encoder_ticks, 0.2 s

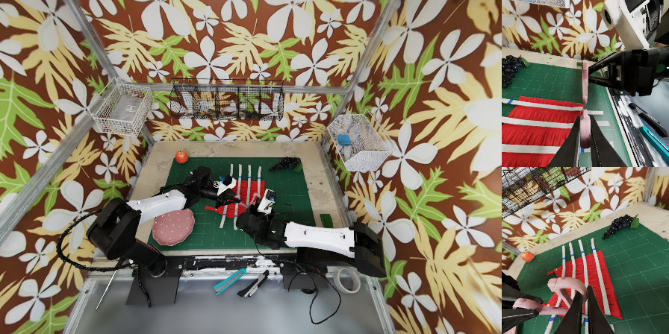R joints 70 64 36 -19 61 66, 223 -116 182, 93 -1 -37, -14 -92 -35, 9. L joints -35 90 48 9 57 17, 231 -26 174, -11 -94 -32, -98 5 20, 9. Camera -119 -60 880, 60 -3 -80, -2 -100 2
2845,2781,2461,1830,2745,2794,9,1653,3071,2590,2154,2692,2238,9

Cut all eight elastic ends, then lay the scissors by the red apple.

2847,2784,2465,1836,2745,2799,0,1661,3069,2592,2145,2710,2254,0
